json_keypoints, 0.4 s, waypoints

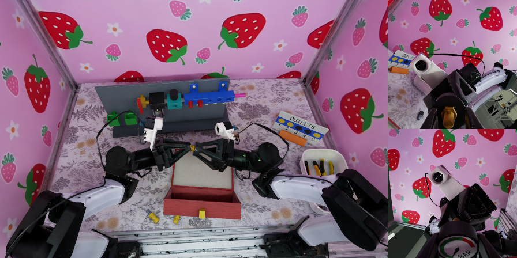R 236 4 260, 20 96 18, 8 17 -98, 41. L 242 41 269, 16 -97 16, -72 0 70, 29. Camera -90 42 874, 55 -4 -84, -5 -100 1
{"right": {"points": [211.4, -111.8, 237.9, 233.2, -1.6, 290.0, 238.0, 8.9, 229.7]}, "left": {"points": [221.8, 157.3, 249.5, 224.1, 40.5, 286.2, 259.1, 40.7, 252.1]}}

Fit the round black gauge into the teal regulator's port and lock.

{"right": {"points": [212.1, -112.1, 239.0, 234.1, 1.4, 272.7, 235.9, 5.1, 253.1]}, "left": {"points": [222.0, 157.2, 248.0, 223.5, 40.6, 285.7, 259.4, 40.5, 251.0]}}
